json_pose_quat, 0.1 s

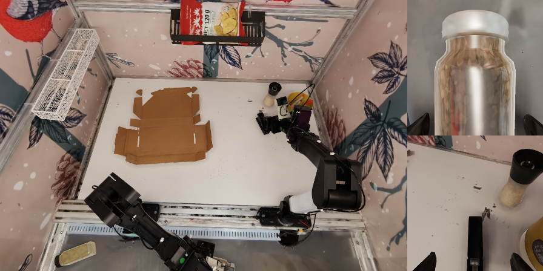R 407 -273 125, 78 28 -56, 34 -94 0, 69. L -178 1 30, -7 -40 -91, -98 19 -1, 91. Camera -160 29 929, 50 1 -87, 3 -100 1
{"right": {"position": [0.407, -0.273, 0.125], "rotation": [0.079, -0.869, -0.151, -0.465], "gripper": 0.069}, "left": {"position": [-0.178, 0.001, 0.030], "rotation": [0.157, 0.622, -0.755, 0.135], "gripper": 0.091}}

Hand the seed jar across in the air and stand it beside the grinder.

{"right": {"position": [0.409, -0.272, 0.129], "rotation": [0.079, -0.866, -0.152, -0.469]}, "left": {"rotation": [0.157, 0.621, -0.756, 0.135], "gripper": 0.051}}
